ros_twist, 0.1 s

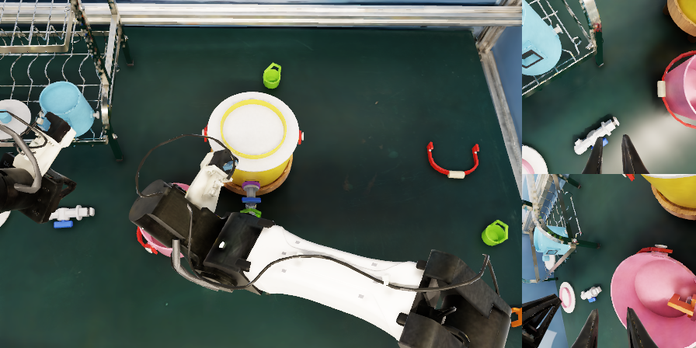R 292 104 146, 63 38 -68, -29 -70 -66, 27. L 332 276 128, 44 -34 -83, -56 -83 5, 18. Camera -4 4 866, 43 -6 -90, -3 -100 5

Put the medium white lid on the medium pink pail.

right_twist: {linear: {x: 0.010, y: -0.020, z: -0.005}, angular: {x: -0.27, y: 0.03, z: 0.26}}
right_gripper: {position: 0.027}
left_twist: {linear: {x: 0.002, y: 0.131, z: -0.054}, angular: {x: -0.03, y: -0.10, z: 0.37}}
left_gripper: {position: 0.018}
